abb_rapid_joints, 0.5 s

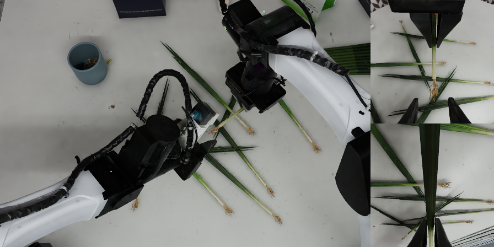R joints 31 123 111 -78 -8 80, 344 -69 108, -8 11 -99, -75 -66 -1, 6. L joints -47 82 39 6 1 1, 271 16 114, 53 -59 -60, -74 -67 1, 40. Camera 12 -1 876, 35 7 -93, 4 -100 -6
T_ROB_R: MoveAbsJ [30.8,122.8,110.7,-77.6,-7.9,79.8], vmax, fine, tool0;
T_ROB_R: g_MoveTo 6.5;
T_ROB_L: MoveAbsJ [-47.0,81.7,38.8,6.1,0.8,1.0], vmax, fine, tool0;
T_ROB_L: g_MoveTo 40.1;

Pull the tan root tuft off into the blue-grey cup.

T_ROB_R: MoveAbsJ [31.2,122.7,110.7,-79.0,-7.6,81.3], vmax, fine, tool0;
T_ROB_R: g_MoveTo 5.2;
T_ROB_L: MoveAbsJ [-47.4,84.0,41.3,5.7,1.4,1.6], vmax, fine, tool0;
T_ROB_L: g_MoveTo 39.7;
